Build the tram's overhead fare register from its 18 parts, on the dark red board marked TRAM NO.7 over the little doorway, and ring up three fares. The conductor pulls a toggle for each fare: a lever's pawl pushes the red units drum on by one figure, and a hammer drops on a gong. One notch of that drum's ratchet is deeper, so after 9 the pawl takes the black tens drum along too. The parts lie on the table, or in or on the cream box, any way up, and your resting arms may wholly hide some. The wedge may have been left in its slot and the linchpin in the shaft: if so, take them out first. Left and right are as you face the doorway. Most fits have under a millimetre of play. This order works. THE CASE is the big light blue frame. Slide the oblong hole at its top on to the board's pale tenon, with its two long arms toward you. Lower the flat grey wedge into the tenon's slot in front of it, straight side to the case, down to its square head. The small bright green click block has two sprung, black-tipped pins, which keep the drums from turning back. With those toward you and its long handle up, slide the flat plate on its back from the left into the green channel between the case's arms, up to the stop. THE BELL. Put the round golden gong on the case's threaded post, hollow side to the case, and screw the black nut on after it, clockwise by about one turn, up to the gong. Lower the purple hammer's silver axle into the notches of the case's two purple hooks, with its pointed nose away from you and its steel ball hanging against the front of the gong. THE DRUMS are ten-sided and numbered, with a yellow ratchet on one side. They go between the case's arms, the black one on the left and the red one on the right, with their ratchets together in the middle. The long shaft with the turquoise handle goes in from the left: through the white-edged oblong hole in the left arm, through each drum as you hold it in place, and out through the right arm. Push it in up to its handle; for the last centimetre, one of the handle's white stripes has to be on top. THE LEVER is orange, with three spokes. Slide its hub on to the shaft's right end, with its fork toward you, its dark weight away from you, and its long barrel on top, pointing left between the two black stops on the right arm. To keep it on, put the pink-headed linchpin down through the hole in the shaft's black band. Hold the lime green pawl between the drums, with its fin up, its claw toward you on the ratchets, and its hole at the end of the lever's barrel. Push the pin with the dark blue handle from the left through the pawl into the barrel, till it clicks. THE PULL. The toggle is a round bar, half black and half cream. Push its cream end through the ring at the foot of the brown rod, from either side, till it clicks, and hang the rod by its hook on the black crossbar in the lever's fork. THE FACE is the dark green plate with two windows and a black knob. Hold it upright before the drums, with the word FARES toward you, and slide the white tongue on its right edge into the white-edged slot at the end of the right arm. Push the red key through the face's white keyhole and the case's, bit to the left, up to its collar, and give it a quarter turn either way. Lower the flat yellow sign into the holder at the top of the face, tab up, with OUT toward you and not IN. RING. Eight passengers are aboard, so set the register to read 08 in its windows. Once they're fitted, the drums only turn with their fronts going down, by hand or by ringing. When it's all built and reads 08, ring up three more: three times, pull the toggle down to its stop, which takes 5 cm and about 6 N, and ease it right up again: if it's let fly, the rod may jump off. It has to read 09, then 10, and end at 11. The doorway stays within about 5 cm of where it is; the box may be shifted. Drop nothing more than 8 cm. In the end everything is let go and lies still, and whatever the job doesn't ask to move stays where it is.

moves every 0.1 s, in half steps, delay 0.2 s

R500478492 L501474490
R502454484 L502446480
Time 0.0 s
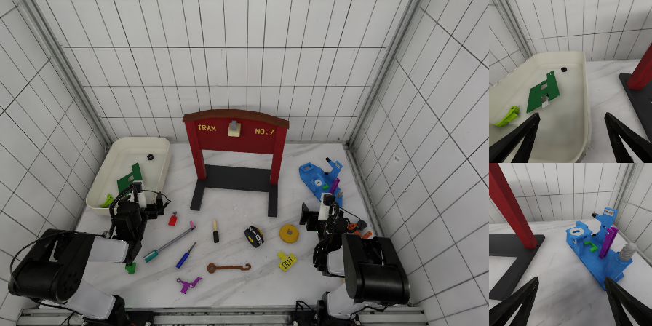C550 R565702372500529596600504499092 L409696379487528595599506511093

R502430478 L502418471
R499428475 L503410468
R499450475487498501500 L503436468487502501500
R497462474481498501500 L503454468477502500500
R493472471475496499500 L504474464469504500500
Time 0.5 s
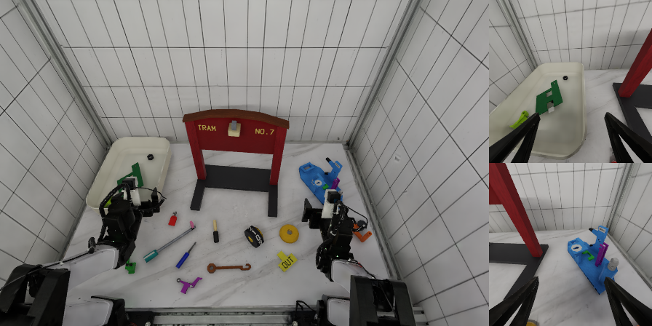C550 R565689369500523597600504499092 L409682375488523597599505511093

R486480467471494498500 L507484458465506499500
R483486464466492497500 L507492452461506498500
R482486460462492496500 L506494448459506497500
R479482455459490497500 L507488444459508497500
R479480450457490496500 L510486441459510497500
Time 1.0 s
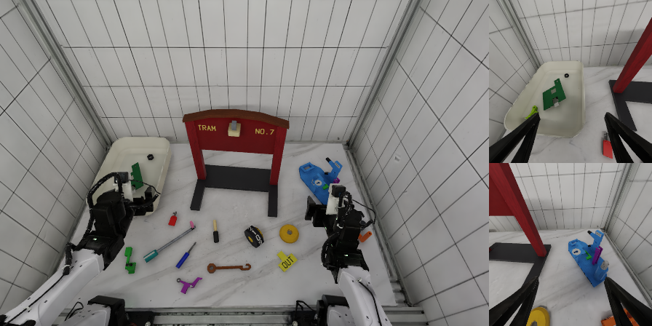C550 R564679364500533595600503499092 L409673369489535593599507509093

R478480444455490496500 L512482435457510496500
R475478439454490493500 L512482428455510496500
R475474433452490493500 L511478424454510495500
R478472430450490492500 L510478418452512495500
R481472426448492492500 L513478414450512494500
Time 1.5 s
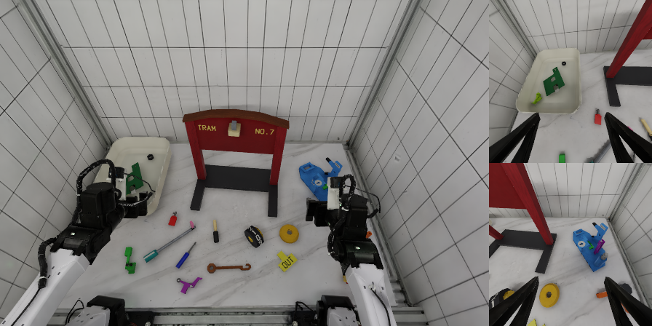C550 R560670357495552585600502504092 L410666360493554584600507503093

R482472422444492493500 L513480410448512494500
R481474420444492493500 L511484410445512495500
R483474419446492491500 L509484409447512496500
R487482422450492492500 L507490415451510497500
R492484425457494492500 L507492421455510496500
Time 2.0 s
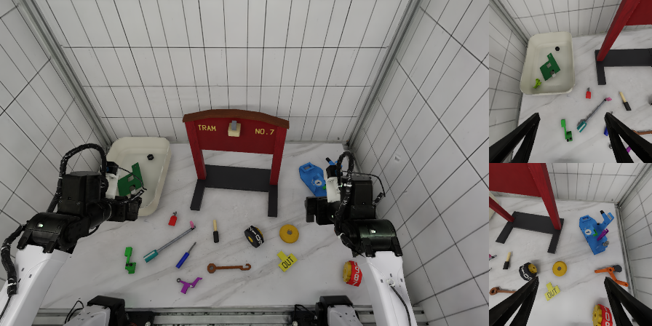C550 R555659348492572569599501511092 L413656348501572569600504495093

R495486434462496494500 L507494431461508498500
R495488443466498495500 L505492439468508497500
R498494456476500495500 L503496453478506498500
R501500467484500498500 L501500465486504498500
R503504476490502499500 L500502477490504499500
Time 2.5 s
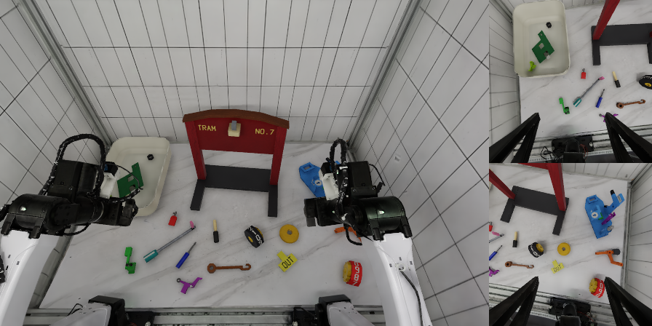C550 R553654340492585552599500515092 L414653339504585553600501491093

R504500485 L500498485494502500500
R503496490 L501496490
R502496492 L502494492
R502494494 L502494494
R501496496 L502496494
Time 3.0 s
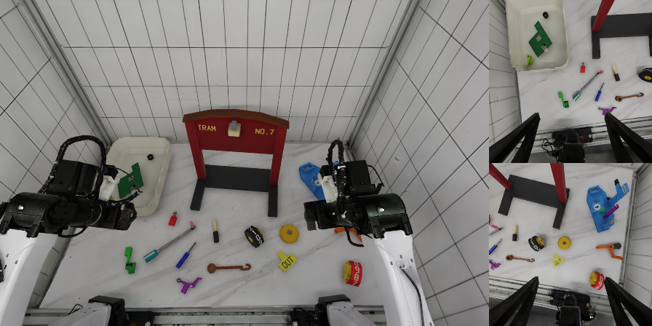C550 R552654336493588546599500516092 L414654336505588547599500490093

hold
hold
hold
hold
hold
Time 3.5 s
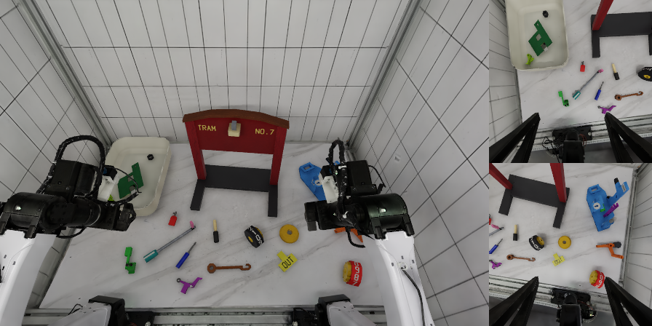C550 R553654336493589546599500515092 L414653335505588546599500490093

L510518507507508496460
L519536514515516492460
L533560522522524487476
L541568530530528483500
L535546537529524485500
L538542544531526484500
